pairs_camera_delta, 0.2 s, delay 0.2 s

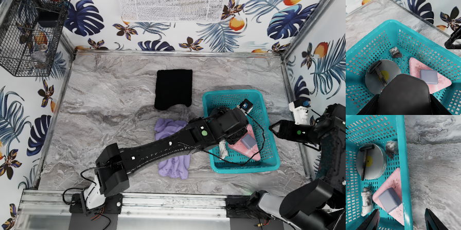R 401 55 768, -31 -5 95, 93 18 32, 58. L 224 29 733, 59 -16 79, 65 67 -35, 59. Camera 871, -1 -41 -91

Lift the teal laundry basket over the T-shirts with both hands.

R: position x=+0 y=+0 z=+0 grip=+1 | L: position x=+29 y=+21 z=+67 rotation rx=-1.6 ry=-6.5 rz=-2.9 grip=-40
